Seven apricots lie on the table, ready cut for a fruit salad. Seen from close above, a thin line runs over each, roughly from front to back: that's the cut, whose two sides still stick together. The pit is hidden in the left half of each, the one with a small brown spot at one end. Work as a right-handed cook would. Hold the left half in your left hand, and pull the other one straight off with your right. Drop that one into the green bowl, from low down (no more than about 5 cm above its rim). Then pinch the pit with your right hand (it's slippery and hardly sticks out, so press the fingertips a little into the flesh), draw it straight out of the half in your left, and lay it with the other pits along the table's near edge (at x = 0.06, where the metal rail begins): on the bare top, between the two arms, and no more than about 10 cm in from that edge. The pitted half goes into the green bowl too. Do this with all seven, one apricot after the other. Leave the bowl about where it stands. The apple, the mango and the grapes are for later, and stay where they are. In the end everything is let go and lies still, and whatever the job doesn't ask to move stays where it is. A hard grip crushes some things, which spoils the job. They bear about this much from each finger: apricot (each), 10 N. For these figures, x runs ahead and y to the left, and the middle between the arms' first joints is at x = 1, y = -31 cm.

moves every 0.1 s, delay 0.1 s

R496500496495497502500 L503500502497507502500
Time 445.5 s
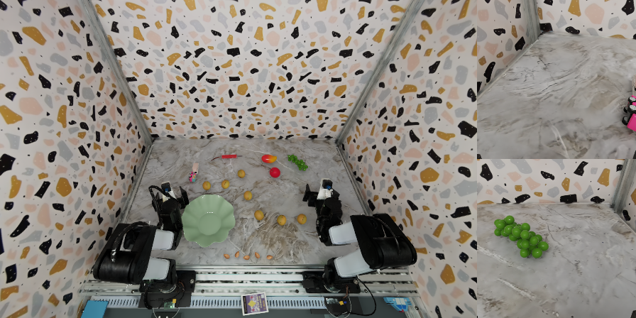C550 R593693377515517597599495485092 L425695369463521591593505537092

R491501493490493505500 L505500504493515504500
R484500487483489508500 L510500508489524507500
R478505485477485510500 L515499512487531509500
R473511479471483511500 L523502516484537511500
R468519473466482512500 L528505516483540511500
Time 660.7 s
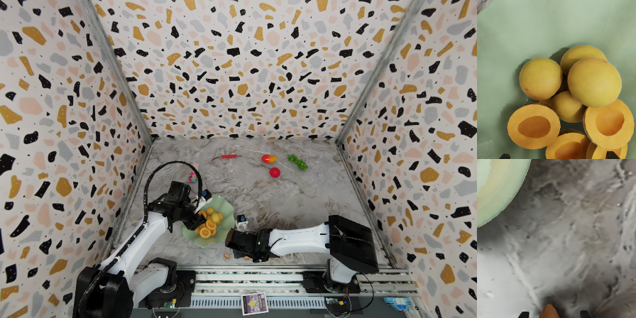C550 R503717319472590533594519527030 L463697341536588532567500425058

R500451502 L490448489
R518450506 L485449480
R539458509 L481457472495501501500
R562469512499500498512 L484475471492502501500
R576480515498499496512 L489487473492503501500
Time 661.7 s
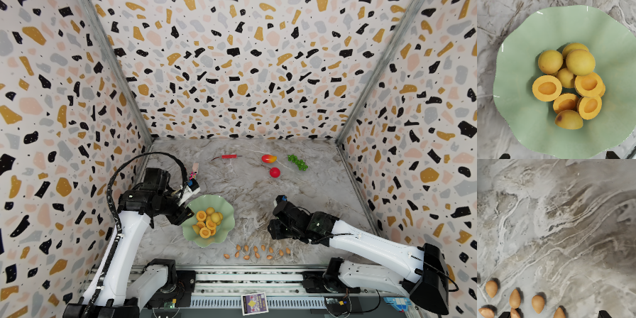C550 R541694329470588537595523521054 L455672335536587534567501426058

R567498504497490497510 L501503497
R551500500497488498505 L501503498
R537501496496487499500 L501502498
R517502492497486500500 L501502499
R505501492498487501500 L501502499
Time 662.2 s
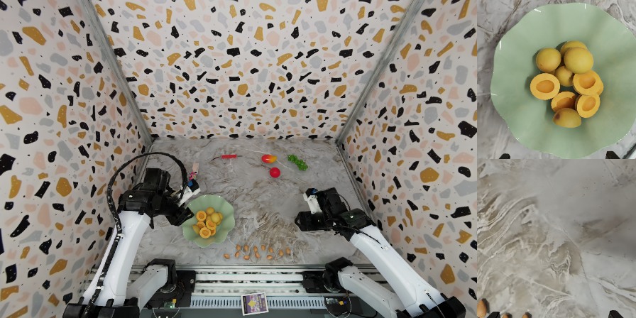C550 R567692334474590536596520518065 L455672335536587533567500426058

R498499494499490502500
R496498496499493502500
R497498498499496502500
R497497499500497503500
R497497500500498503500
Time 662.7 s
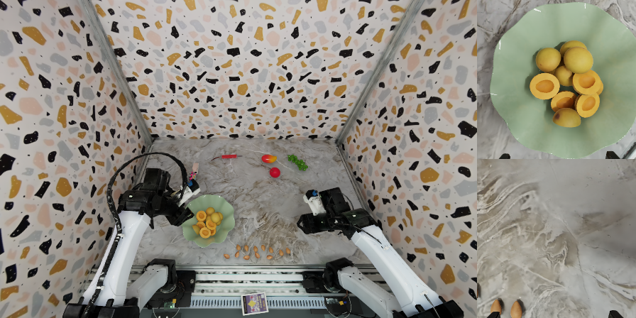C550 R568693333472590533595520526065 L455672335536587533567500426058

R497497500500498503500
R497498500
R498497500
R498497500
R499497501
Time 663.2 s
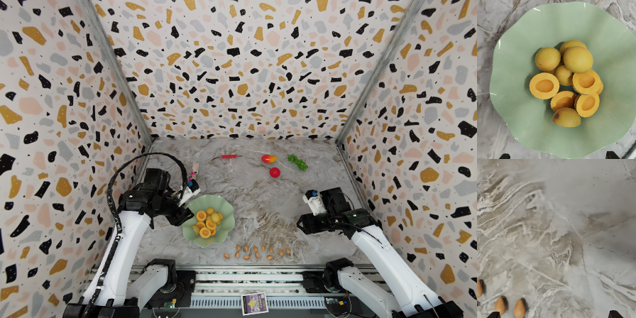C550 R568693332469590532594522528065 L455673335536587533567500426058

R500498501
R500498502
R500498502
R500498501
hold
hold
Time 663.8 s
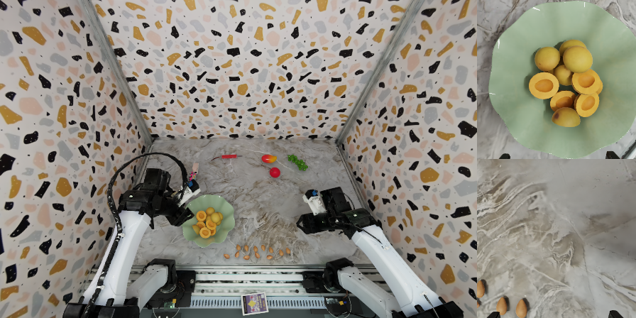C550 R567692333469589532593522528065 L455673335536587532567500426058

hold
hold
hold
hold
hold
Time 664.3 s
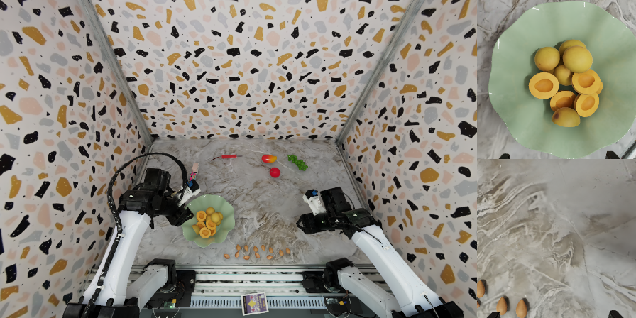C550 R567692333469589532593522528065 L455673335536587532567500426058

hold
hold
hold
hold
hold
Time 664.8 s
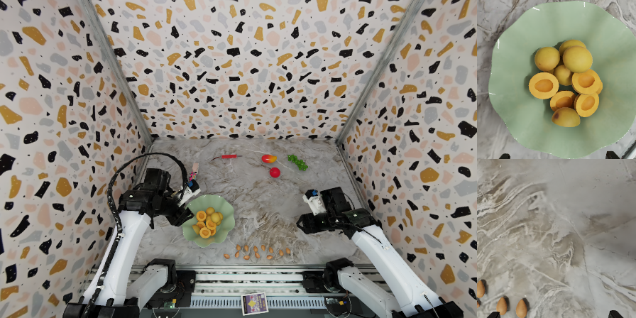C550 R567692333469589532593522528065 L455673335536587532567500426058

done
